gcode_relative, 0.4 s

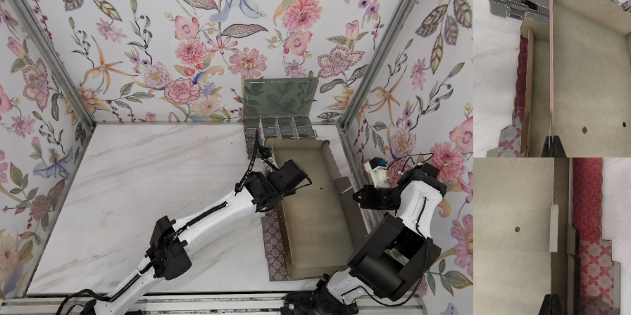R 259 -456 167, 51 29 -81, 0 -94 -34, 2. L 333 -224 167, 61 -33 -72, -1 -91 41, 2. Camera -108 -28 900, 60 -8 -79, -11 -99 2

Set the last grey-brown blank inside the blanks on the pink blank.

T1 G91 G1 X-0.3 Y-4.2 Z-0.9 A0.3 B0.2 C-1.2 S0.0
T2 G91 G1 X2.8 Y-7.8 Z4.5 A-1.7 B-0.7 C-0.3 S0.0
